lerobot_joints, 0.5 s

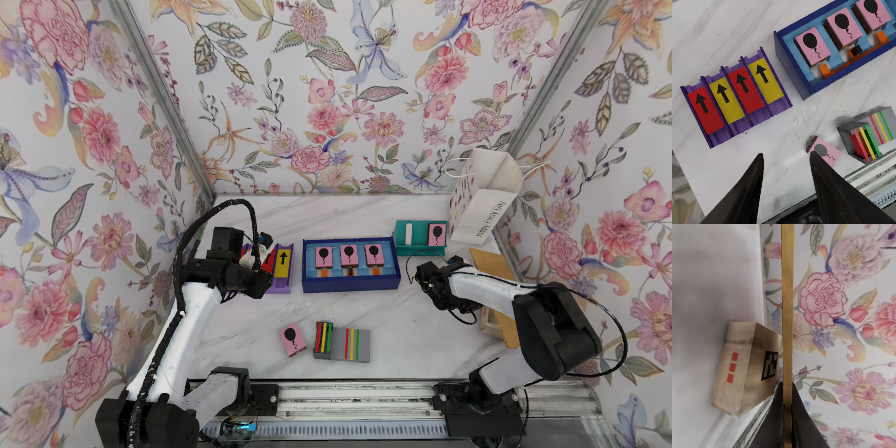R joints 23 88 44 -62 67 25, 234 -372 131, 25 -89 -38, -1 -40 92, 6. L joints -4 62 57 -58 10 20, 250 254 191, 43 -21 -88, -45 -89 0, 49. Camera -135 57 881, 64 0 -77, -1 -100 0
{"right_j1.pos": 23.0, "right_j2.pos": 88.3, "right_j3.pos": 44.0, "right_j4.pos": -62.1, "right_j5.pos": 67.1, "right_j6.pos": 24.8, "right_grip.pos": 6, "left_j1.pos": -4.4, "left_j2.pos": 62.2, "left_j3.pos": 57.2, "left_j4.pos": -57.9, "left_j5.pos": 10.4, "left_j6.pos": 19.8, "left_grip.pos": 52}

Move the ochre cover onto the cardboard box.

{"right_j1.pos": 22.7, "right_j2.pos": 92.3, "right_j3.pos": 40.2, "right_j4.pos": -57.3, "right_j5.pos": 70.7, "right_j6.pos": 24.9, "right_grip.pos": 0, "left_j1.pos": -4.4, "left_j2.pos": 62.2, "left_j3.pos": 57.2, "left_j4.pos": -57.9, "left_j5.pos": 10.4, "left_j6.pos": 19.8, "left_grip.pos": 53}
